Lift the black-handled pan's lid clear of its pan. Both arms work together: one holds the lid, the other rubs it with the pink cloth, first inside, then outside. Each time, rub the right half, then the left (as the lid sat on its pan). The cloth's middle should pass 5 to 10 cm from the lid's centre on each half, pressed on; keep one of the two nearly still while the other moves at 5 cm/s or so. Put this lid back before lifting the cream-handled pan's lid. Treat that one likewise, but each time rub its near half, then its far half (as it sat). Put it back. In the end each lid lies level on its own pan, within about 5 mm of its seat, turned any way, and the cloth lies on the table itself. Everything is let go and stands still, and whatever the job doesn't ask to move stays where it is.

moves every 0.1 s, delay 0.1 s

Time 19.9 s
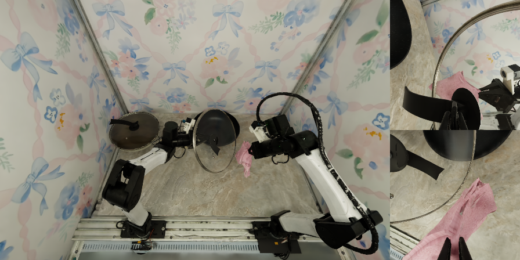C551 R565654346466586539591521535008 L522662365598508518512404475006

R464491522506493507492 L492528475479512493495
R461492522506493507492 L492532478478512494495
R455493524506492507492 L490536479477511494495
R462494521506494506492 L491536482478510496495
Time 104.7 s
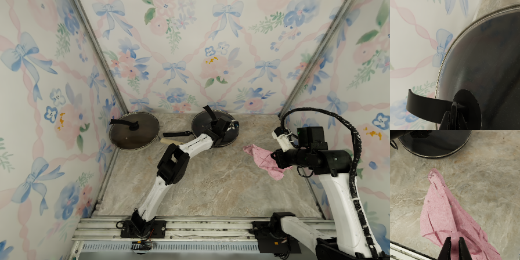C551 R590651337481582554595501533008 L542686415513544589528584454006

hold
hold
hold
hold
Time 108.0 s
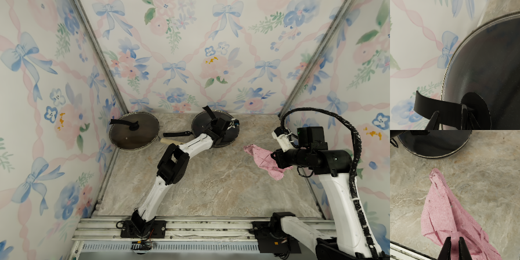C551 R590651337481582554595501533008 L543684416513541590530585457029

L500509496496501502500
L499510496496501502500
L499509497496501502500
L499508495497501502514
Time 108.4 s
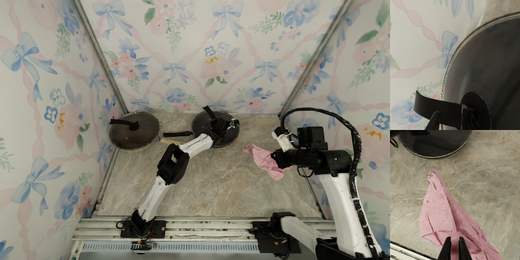C551 R590651337481582554595501533008 L543684416513541590530585457030

L498506492497501502514
L497505487496501502518
L495506482495501503511
L494507477494501504506
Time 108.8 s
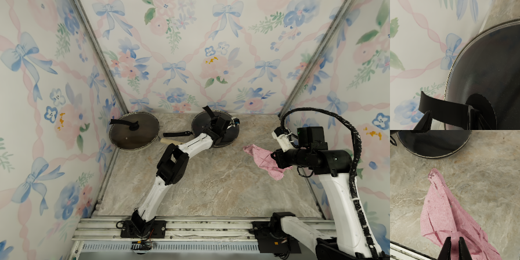C551 R590651337481582554595501533008 L543681416513539591532585459050

L492507474494500504500
L493505471495500504500
L493506471495499504500
L493512474495499504500
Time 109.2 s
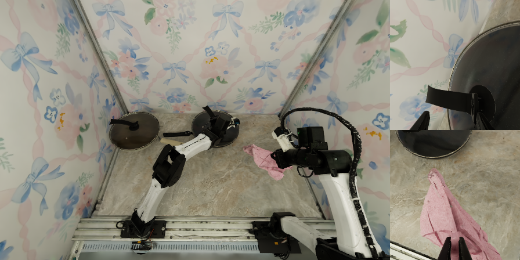C551 R590651337481582554595501533008 L541674409515538591533585459053

L493522478493499506500
L492529481492499507500
L492530482492499507500
L492528482492499507500
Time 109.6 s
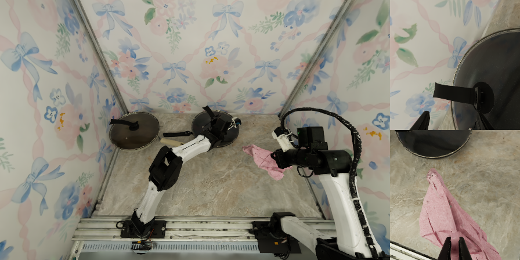C551 R590651337481582554595501533008 L541671406515537592534585460053

L493526483493499507500
L493524484493499506500
L493526483493499507500
L493528485492499507500
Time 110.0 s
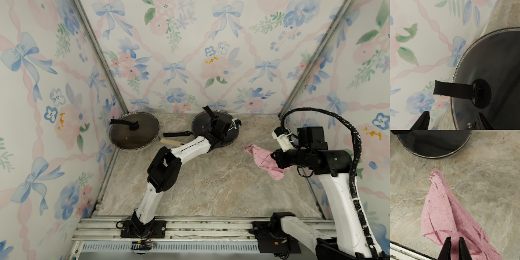C551 R590651337481582554595501533008 L541670404515537592534585460053

L493529487492499507500
L494530489492499507500
L493530490492499507500
L493531490492500508500
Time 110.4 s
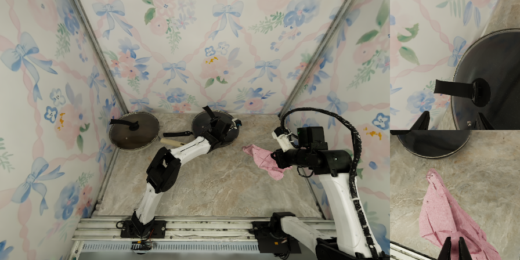C551 R590651337481582554595501533008 L541670403515536592534585461053

L493531490492500508500
L494528491493500507500
L496520493495500506500
L497511496497500503500
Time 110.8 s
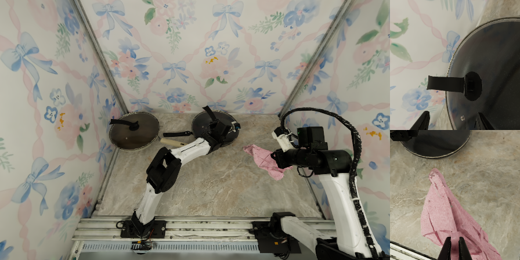C551 R590651337481582554595501533008 L539676401513542590530585456053

L498505498
L499502500
hold
hold
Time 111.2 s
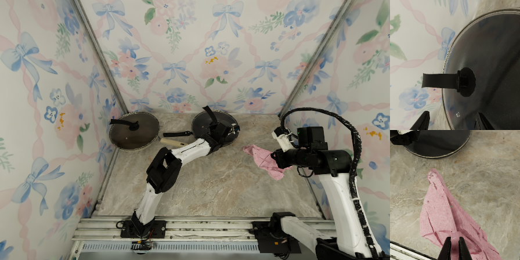C551 R590651337481582554595501533008 L539677400512543589529584455053

hold
hold
hold
hold
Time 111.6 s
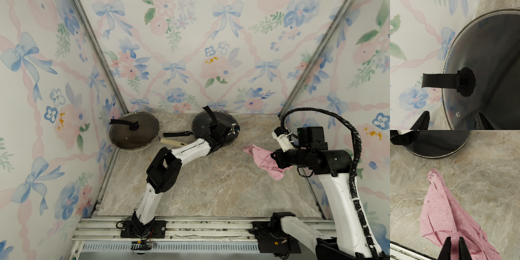C551 R590651337481582554595501533008 L539677400512544589529584455053

hold
hold
hold
hold
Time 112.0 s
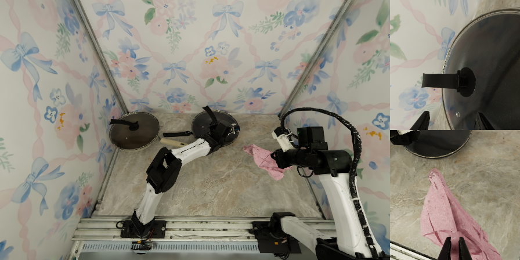C551 R590651337481582554595501533008 L539677400512544589529584455053

hold
hold
hold
hold
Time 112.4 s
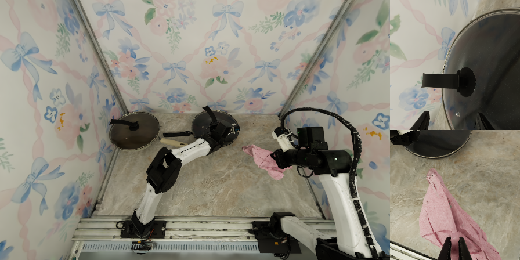C551 R590651337481582554595501533008 L539677400512544589529584455053

hold
hold
hold
hold
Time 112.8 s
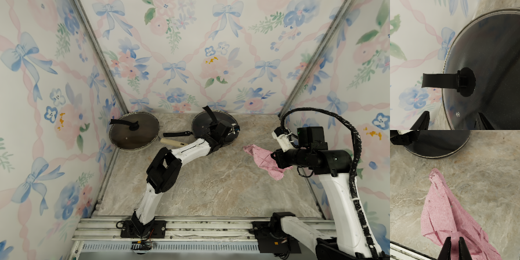C551 R590651337481582554595501533008 L539677400512544589529584455053

hold
hold
hold
hold
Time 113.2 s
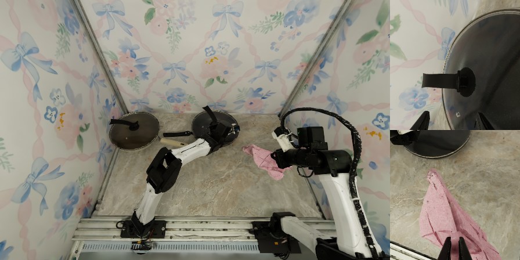C551 R590651337481582554595501533008 L539677400512543589529585455053

hold
hold
hold
hold
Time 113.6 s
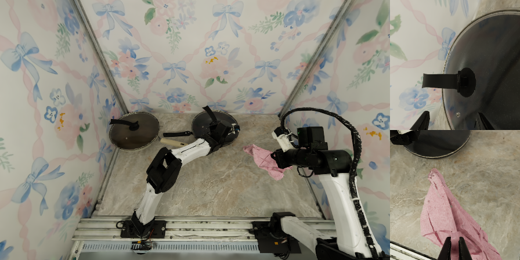C551 R590651337481582554595501533008 L539677400513543589529585455053

hold
hold
hold
hold
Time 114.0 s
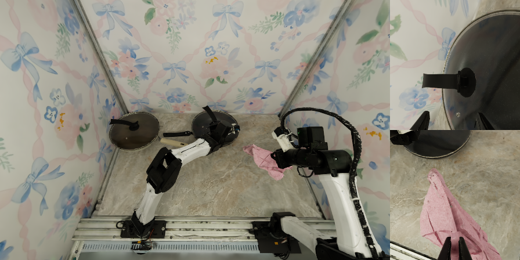C551 R590651337481582554595501533008 L539677400513543589529585455053

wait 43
L499495495
L497490491
L486483486499496501500
L476478482498493501500
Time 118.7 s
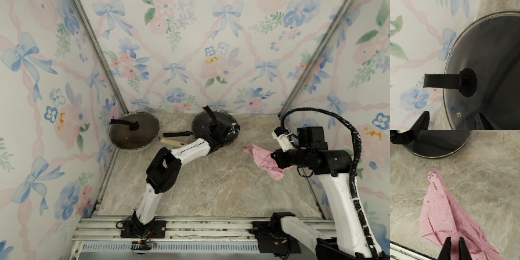C551 R590651337481582554595501533008 L539675400513543590530585456053

L462486487497488502500
L451499494496484503500
L447514498494483505500
L443525503492482506500
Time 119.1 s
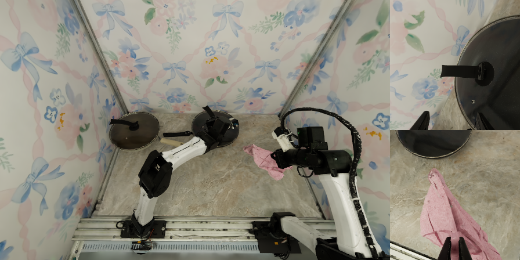C551 R590651337481582554595501533008 L532664397508540591537584460053

L440527506493481506500
L441523506494481505500
L454518502495486505500
L455515501496486504500
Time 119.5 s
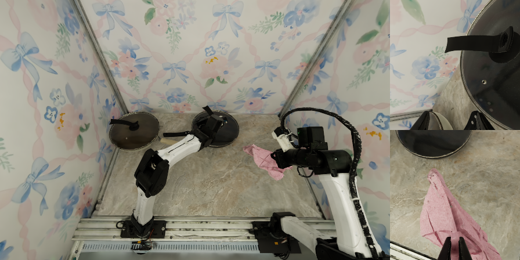C551 R590651337481582554595501533008 L517669400492544589542583463053

L453515500496486504500
L446516501496484504500
L454515500496486504500
L454515499496486504500
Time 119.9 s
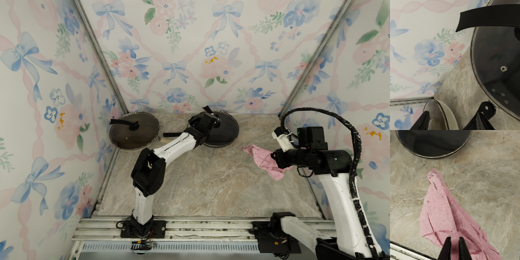C551 R590651337481582554595501533008 L505670403481545587546583467053

L453514497496486504500
L446514497495484505500
L454513496496487505500
L453511495496486504500
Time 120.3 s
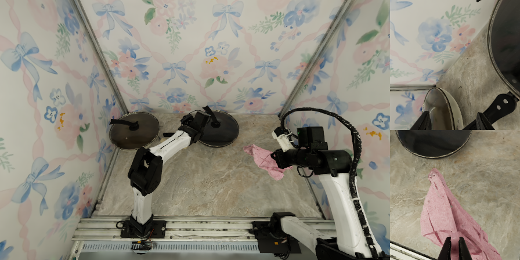C551 R590651337481582554595501533008 L493670405470546584550582473053

L453511492495486504500
L447511493495484504500
L454510492495486504500
L454510491495486504500
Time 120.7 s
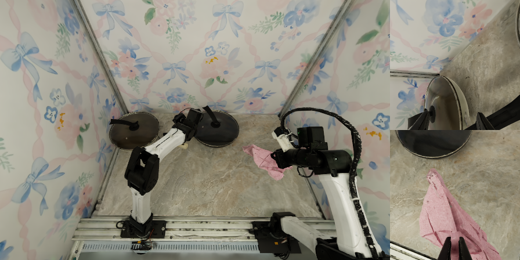C551 R590651337481582554595501533008 L481671406460546579553582478053

L453509489495485504500
L447507489495483503500
L455506490495486504500
L455504489496485504500
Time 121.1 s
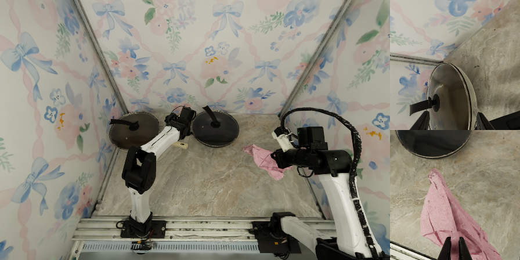C551 R590651337481582554595501533008 L469672405450548572556582484053

L456502489496485503500
L450500489497483503500
L457500490497485503500
L456504491496486504500
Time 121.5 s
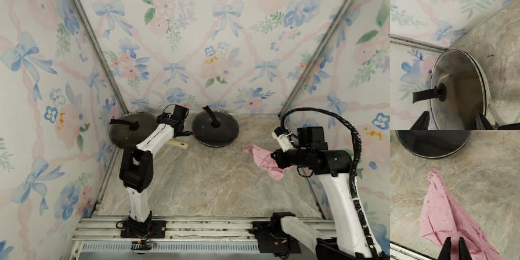C551 R590651337481582554595501533008 L456671404442549565558581491053

L456508491495486504500
L452510492495485504500
L458511493495487504500
L464516496494490504500
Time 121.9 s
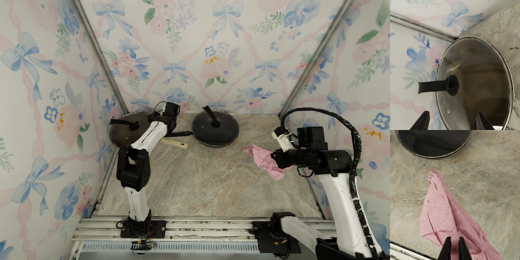C551 R590651337481582554595501533008 L444669404434549557559581499053

L471521498493492504500
L474524500493494504500
L476524500493494504500
L479521501494495504500
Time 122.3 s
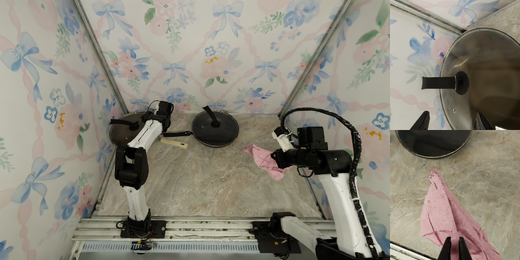C551 R590651337481582554595501533008 L436670404430548552559581503053

L483520500493496504500
L486520501493497504500
L487520502493498504500
L487519502494499503500
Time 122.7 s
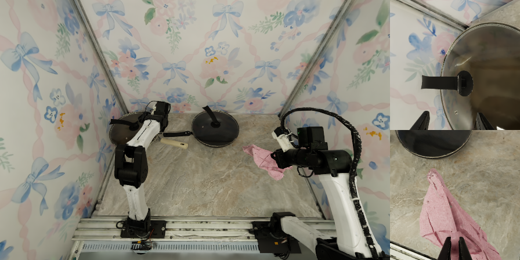C551 R590651337481582554595501533008 L432672405428549550558581505053

L486519503494499503500
L487520502494499503500
L491521501493499503500
L494522500493500503500
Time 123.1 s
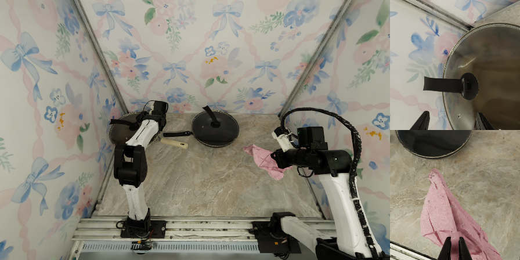C551 R590651337481582554595501533008 L429672406427547550558581507053

L496523499492500502500
L496523499492500502500
L496523498492500502500
L496523498492500502500
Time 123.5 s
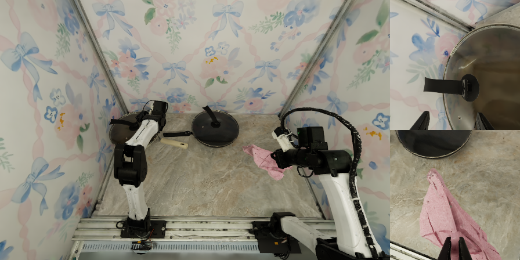C551 R590651337481582554595501533008 L429672406427547550557582506053

L496521497492500502500
L497515497494500502500
L498509497496500501500
L499503497
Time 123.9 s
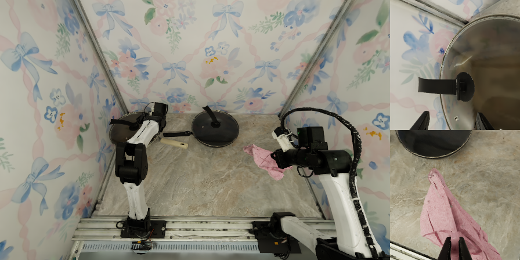C551 R590651337481582554595501533008 L428677406427549548556583502053

L499501498
L499501498
L500501498
hold
hold
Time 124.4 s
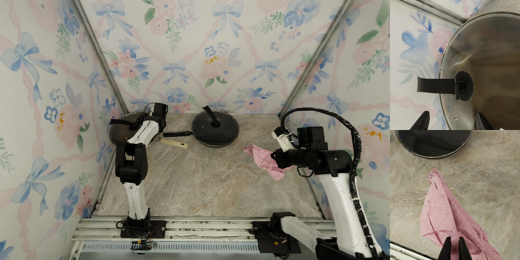C551 R590651337481582554595501533008 L428677406427549547556583501053

hold
hold
hold
hold
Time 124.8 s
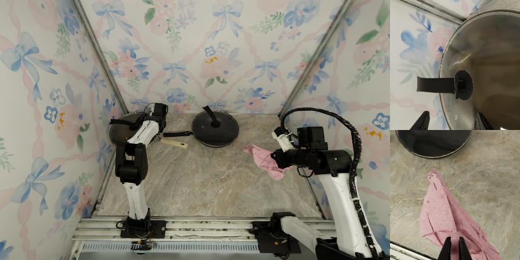C551 R590651337481582554595501533008 L428678405427549547556583500053

hold
hold
hold
hold
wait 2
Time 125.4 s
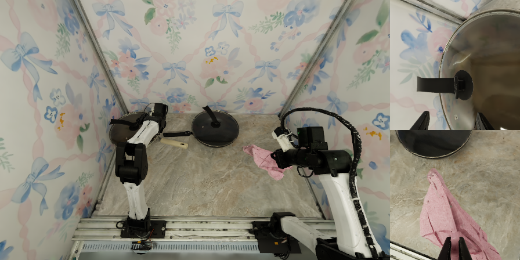C551 R590651337481582554595501533008 L428678405427549547556583500053

hold
hold
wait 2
L495503502502499501500
L489508505502498502500
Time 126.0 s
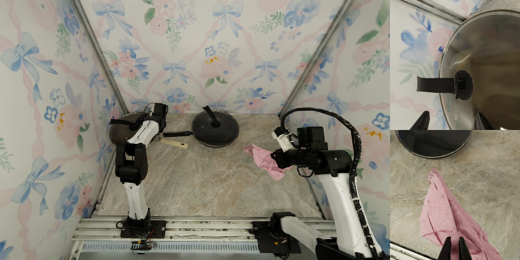C551 R590651337481582554595501533008 L428678405427549547556583500053

L485510508503497502500
L481510511504497503500
L481510512503498503500
L483510512503499503500
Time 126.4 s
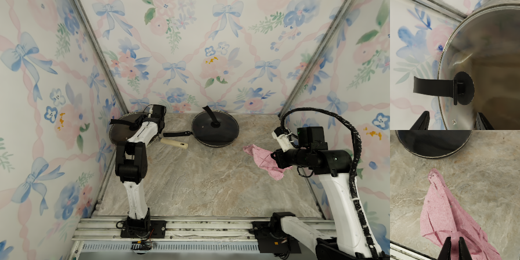C551 R590651337481582554595501533008 L424681406425548545555583503053

L489505510503500502500
L490504510
L491503510
L491504510
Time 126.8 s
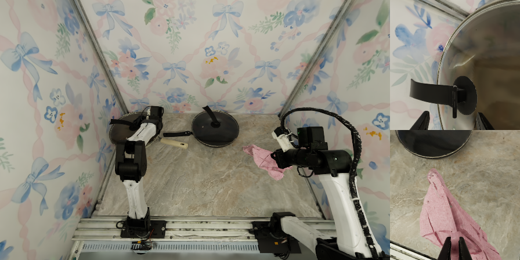C551 R590651337481582554595501533008 L420683408424546545554584505053

L492506509500501501491
L493506510500501500491
L494505510501501500494
L494504511501501500492
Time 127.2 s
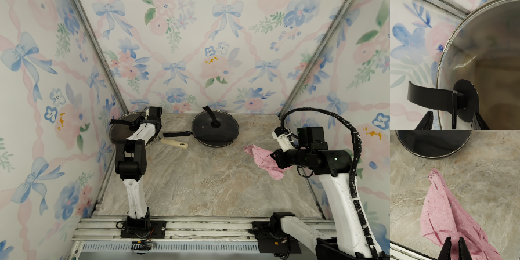C551 R590651337481582554595501533008 L418686409423546544553585505045

L493501512502502500493
L495498511502502500500
L497496510503502499500
L499496510503502499500
